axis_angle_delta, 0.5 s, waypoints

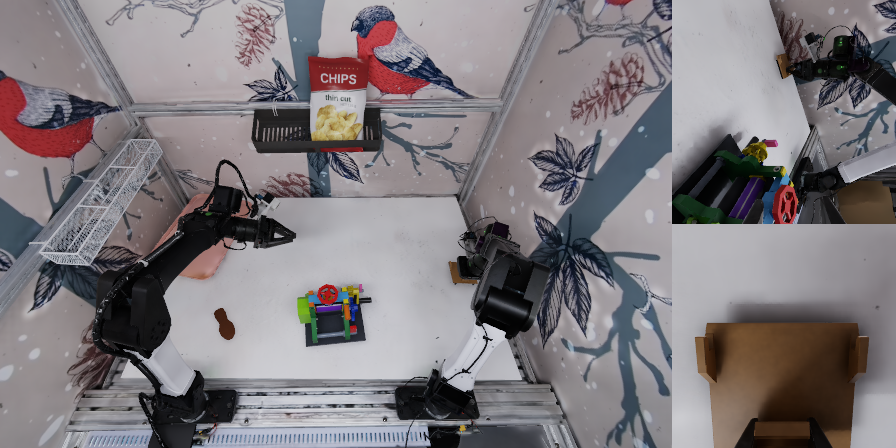R 361 -482 34, 27 -2 -96, -6 -100 1, 22. L 363 70 244, 6 -93 -37, -33 -37 87, 31. Camera -127 -58 881, 64 0 -77, -1 -100 -1

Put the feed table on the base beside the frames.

right position: 2.5 8.1 8.9; rotation: 0.60 -0.77 -0.24 16.5; gripper: 0.0
left position: -0.2 -0.6 -1.3; rotation: 0.49 -0.28 0.83 5.7; gripper: 4.0
